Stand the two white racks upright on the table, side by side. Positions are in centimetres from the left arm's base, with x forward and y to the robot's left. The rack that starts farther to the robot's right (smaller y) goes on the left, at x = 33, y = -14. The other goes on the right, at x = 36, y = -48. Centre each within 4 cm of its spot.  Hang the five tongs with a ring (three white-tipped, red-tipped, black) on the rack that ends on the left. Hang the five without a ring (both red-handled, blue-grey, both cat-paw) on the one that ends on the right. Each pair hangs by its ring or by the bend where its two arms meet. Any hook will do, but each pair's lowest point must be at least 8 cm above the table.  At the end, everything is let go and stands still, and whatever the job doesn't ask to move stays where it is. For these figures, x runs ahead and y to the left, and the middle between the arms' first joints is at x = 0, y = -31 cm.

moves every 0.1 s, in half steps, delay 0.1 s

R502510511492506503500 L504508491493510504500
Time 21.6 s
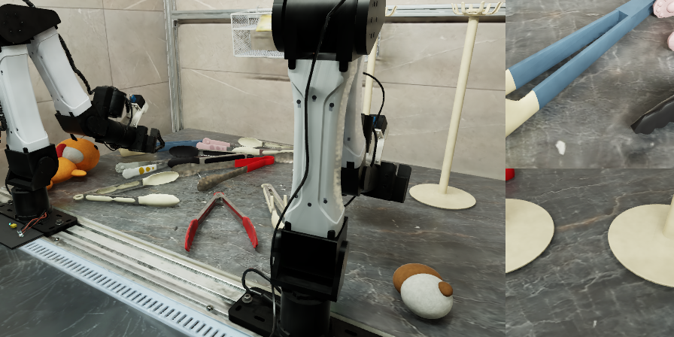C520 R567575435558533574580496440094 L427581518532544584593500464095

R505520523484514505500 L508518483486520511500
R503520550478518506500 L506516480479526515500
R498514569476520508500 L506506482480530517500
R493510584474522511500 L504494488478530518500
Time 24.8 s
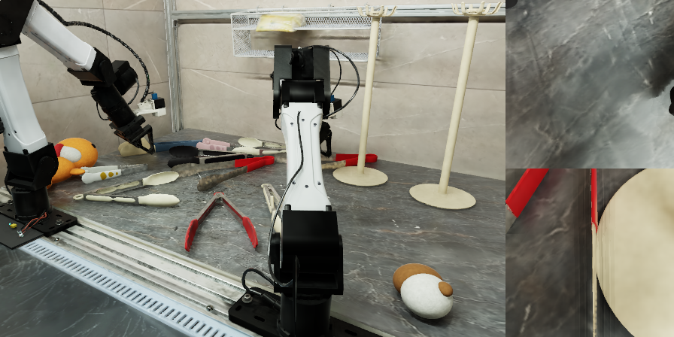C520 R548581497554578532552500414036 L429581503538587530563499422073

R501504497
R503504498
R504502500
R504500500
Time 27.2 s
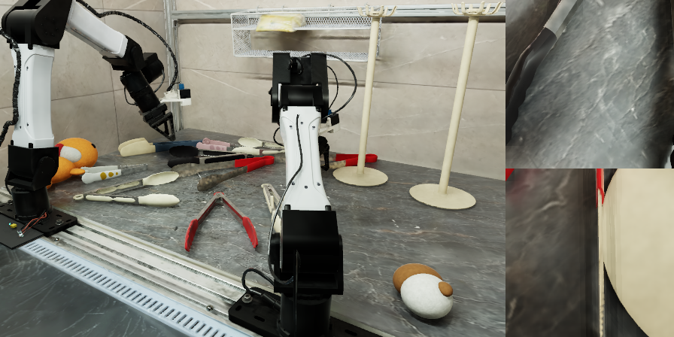C520 R548591497554578531551499414036 L448576519544589510535493407068

R506534501 L595508554499552494491
R504528500 L584498549504546491487
R504524500 L578494546507542489491
R503520498 L566496534507538489487
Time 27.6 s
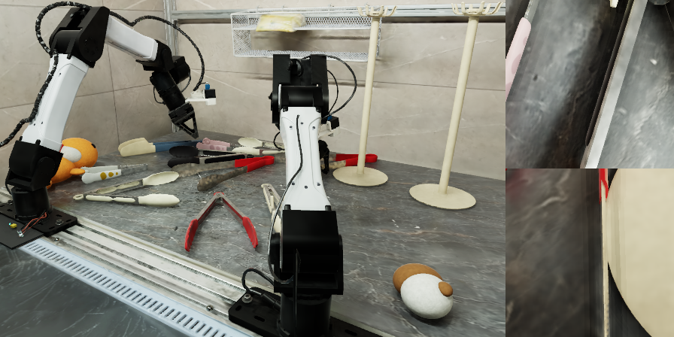C520 R548593498555577532551500414036 L463577532549587503512496401051

R503518498 L561500530505534490491
R503518498 L552508524505530490487
R504518495 L548512520504526491491
R504518495 L539516514502524492489
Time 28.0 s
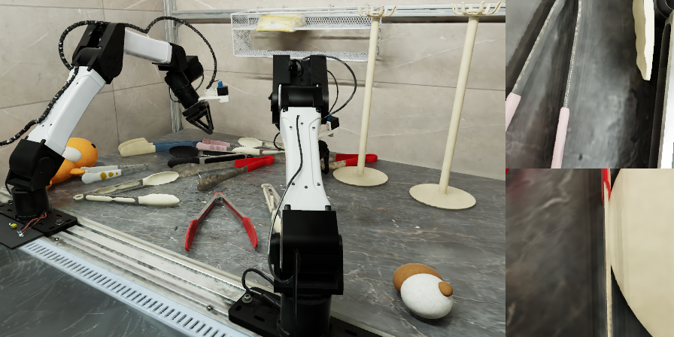C520 R549594498555577532551500414036 L472578540554584500498502400034

R502514496 L533516512502520492493
R501508494496498500481 L528516506502518492500
R500504493494498501482 L524516504501516494500
R499502491494498501474 L520512502501512494500
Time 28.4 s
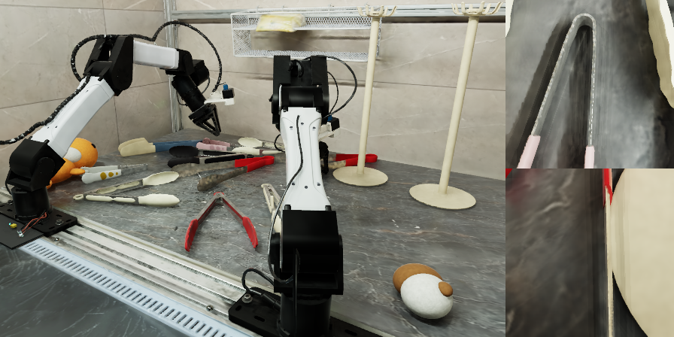C520 R549594499555576533552500414018 L476580543556583498490505401027

R497502492495500503483 L520510502501508494500
R497504492495500503495 L511508495498506497500
R496504493 L510506496498504497500
R496502493 L510504496
